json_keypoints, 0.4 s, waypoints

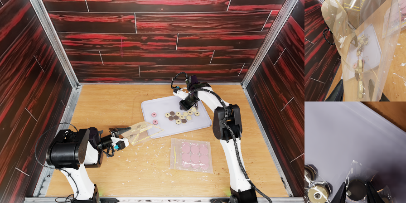R 538 -138 17, 24 25 -94, 71 -71 -1, 29. L 310 164 107, 47 -88 -10, -61 -24 -76, 36. Camera -126 52 899, 63 0 -78, 0 -100 0
{"right": {"points": [509.3, -168.0, 129.8, 520.8, -120.5, 17.5, 555.3, -155.1, 17.1]}, "left": {"points": [252.9, 269.0, 118.6, 292.6, 157.0, 85.8, 326.7, 170.8, 128.5]}}

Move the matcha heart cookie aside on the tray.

{"right": {"points": [504.6, -170.1, 183.1, 519.6, -124.2, 70.9, 550.6, -158.2, 70.5]}, "left": {"points": [253.0, 269.0, 118.6, 293.8, 157.5, 87.4, 325.5, 170.2, 126.9]}}
